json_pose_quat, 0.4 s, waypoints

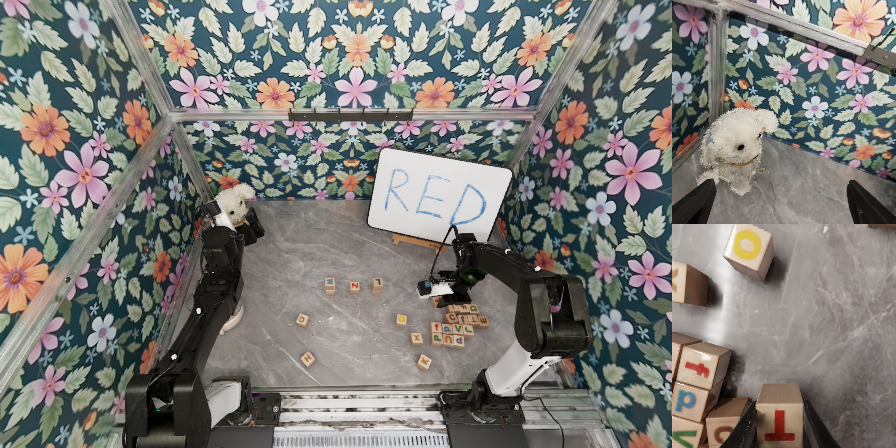R 274 -250 61, -6 31 -95, 99 17 -1, 28. L 406 330 300, 98 14 -13, 17 -94 28, 93. Camera -122 63 907, 64 0 -77, -1 -100 0
{"right": {"position": [0.274, -0.250, 0.061], "rotation": [0.126, -0.636, -0.754, -0.101], "gripper": 0.028}, "left": {"position": [0.406, 0.330, 0.300], "rotation": [0.048, 0.735, 0.160, 0.657], "gripper": 0.093}}

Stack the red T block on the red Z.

{"right": {"position": [0.316, -0.103, 0.118], "rotation": [0.119, -0.682, -0.713, -0.110], "gripper": 0.016}, "left": {"position": [0.406, 0.331, 0.301]}}
